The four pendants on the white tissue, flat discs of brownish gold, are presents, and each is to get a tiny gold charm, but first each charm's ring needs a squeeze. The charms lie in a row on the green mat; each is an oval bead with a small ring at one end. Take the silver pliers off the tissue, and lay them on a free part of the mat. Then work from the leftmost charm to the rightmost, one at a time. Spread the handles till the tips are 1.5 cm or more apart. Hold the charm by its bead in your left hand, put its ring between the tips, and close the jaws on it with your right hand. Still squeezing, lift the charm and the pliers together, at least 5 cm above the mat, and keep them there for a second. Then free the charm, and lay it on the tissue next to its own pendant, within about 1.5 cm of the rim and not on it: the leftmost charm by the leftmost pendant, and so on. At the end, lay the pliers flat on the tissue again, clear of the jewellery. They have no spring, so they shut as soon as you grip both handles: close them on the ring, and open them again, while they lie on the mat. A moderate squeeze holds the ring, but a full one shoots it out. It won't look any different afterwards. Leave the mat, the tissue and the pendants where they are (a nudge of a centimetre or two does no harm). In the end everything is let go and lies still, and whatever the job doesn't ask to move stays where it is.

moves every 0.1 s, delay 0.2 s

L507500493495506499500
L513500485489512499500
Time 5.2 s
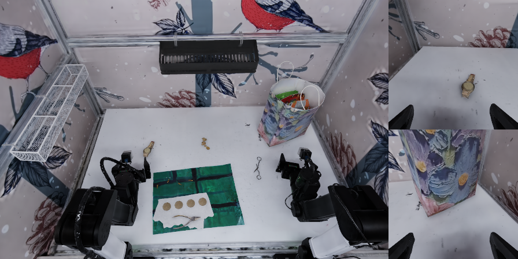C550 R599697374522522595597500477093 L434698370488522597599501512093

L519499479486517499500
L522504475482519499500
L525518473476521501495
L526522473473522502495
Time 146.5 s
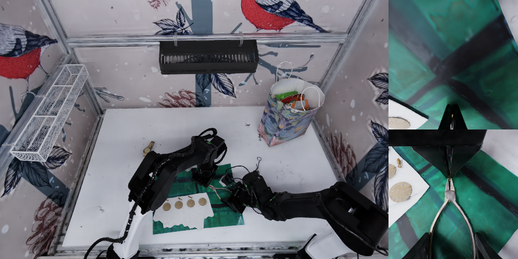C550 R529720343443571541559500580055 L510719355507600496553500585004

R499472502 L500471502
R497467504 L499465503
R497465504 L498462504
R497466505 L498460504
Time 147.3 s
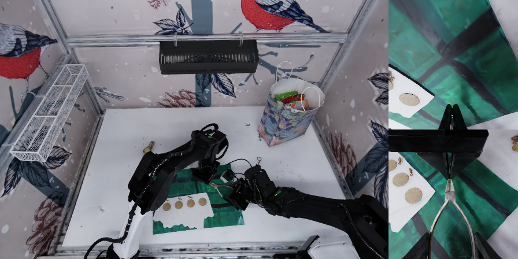C550 R529710342445573540559501581055 L511710354507599493553503585004

R496482504503500503500 L498475504503501499500
R497484504503500503500 L499477503503501499500
R496485504503500503500 L499477503503501499500
R497485504503500503500 L499478503503501499500
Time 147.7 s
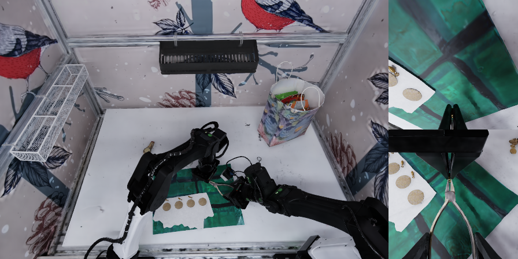C550 R529708343445573540559501581055 L511708354506600493553503585004

R496486504503500503500 L499479504504501499500
R497486504503500502500 L499481504503500499500
R497489504502500502500 L500485503503500498500
R498494502 L501491501
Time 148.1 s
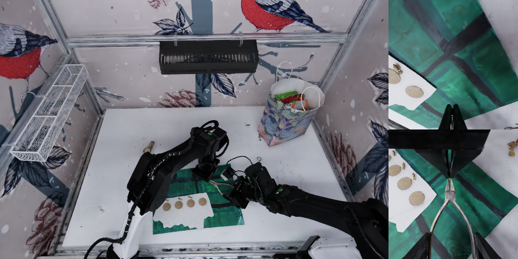C550 R529706343444572541559501581055 L510705355506600495553502585004

R500498501 L502498500
L502502500
L502504500
L502503499
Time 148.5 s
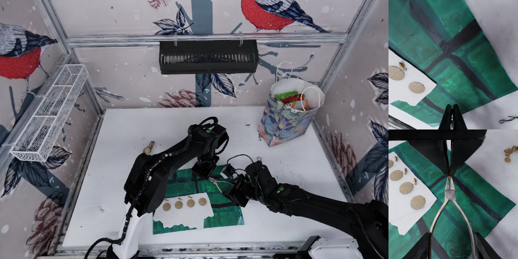C550 R528705344443571541559500581055 L510702355506600497553499585004

L502503499
L502503500
L502503500
L502503500
L501503500
L501503500
L501503500
R498499500 L501502500
R498498501 L501502500
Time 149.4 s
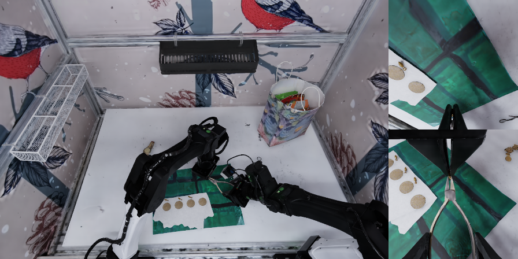C550 R529705343443572541559501581055 L510703355507600496553499585004

R498498501
R499498501
R498498501
R499498501
R499501502 L499504500
R498503502 L499507500
R498509501 L499512500
R498515501 L499516500
R498521501 L500520501
R499525501 L500523501
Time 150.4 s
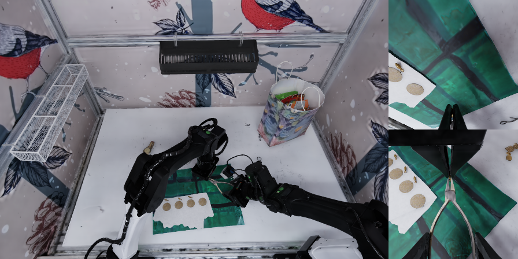C550 R528707343444572540559501581055 L510706355508600496553499585004

R499519501 L501517501
R500519501 L502517501
R501518500 L503517501
R502520500 L503519500
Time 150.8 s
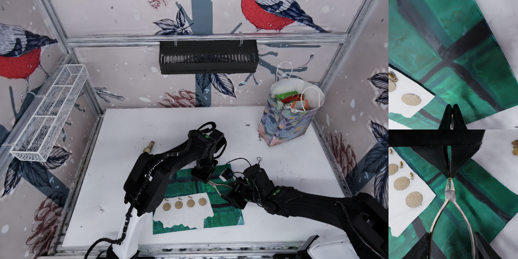C550 R528711344443571540559501581055 L509710355508600497553499585004

R502519499 L503519499
R502517499 L503518499
R502516498 L503517499
R502514498 L503514499
